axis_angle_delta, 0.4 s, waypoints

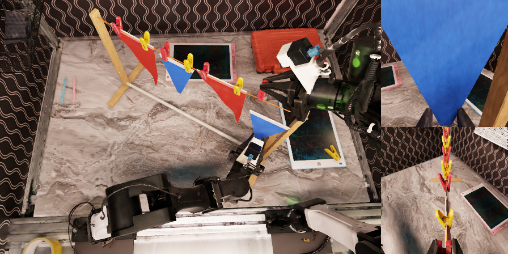R 262 -139 407, 47 75 -46, 84 -54 -1, 14. L 223 -169 160, 85 -53 -1, -53 -85 3, 27. Camera -7 29 866, 37 -1 -93, -4 -100 -1

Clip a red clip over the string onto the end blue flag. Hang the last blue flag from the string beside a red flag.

right position: 0.0 0.0 0.0; gripper: 0.0
left position: 0.4 -0.9 2.1; rotation: -0.93 -0.32 -0.18 4.6; gripper: 0.8
